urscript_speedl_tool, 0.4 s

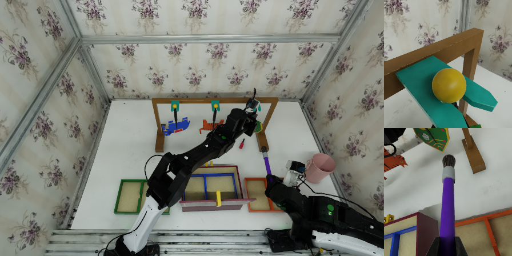R 288 721 326, -11 51 85, 90 41 -13, 15. L 257 671 584, 67 22 71, 73 0 -69, 12. Camera 891, 0 79 61, 100 0 0

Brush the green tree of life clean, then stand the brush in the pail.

speedl(in_tool([-0.027, -0.008, 0.014, -0.02, 0.08, 0.14]), a=5) # right
rq_move(255) # right
speedl(in_tool([0.000, 0.000, 0.000, 0.00, 0.00, 0.00]), a=5) # left
rq_move(255) # left
